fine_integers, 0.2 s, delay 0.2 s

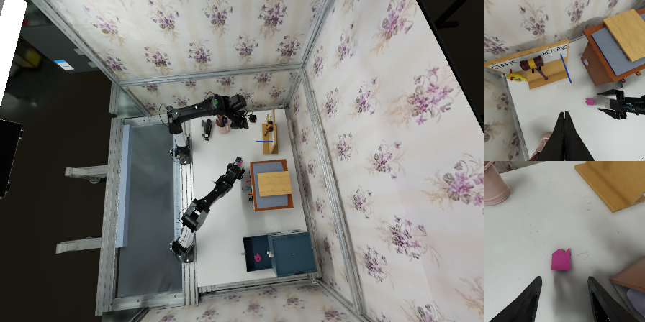R 357 145 41, 35 64 -68, 88 -48 0, 61. L 425 303 288, 56 -25 -79, -40 -92 1, 0. Camera 352 -168 1279, 3 27 -96, 99 -11 0
35653,14502,4082,-21992,-12998,-9556,6119,42512,30294,28755,27906,-5832,9481,0

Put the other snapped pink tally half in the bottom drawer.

35790,15827,5189,-21293,-13106,-10018,6212,42502,30285,28748,27893,-5835,9476,0
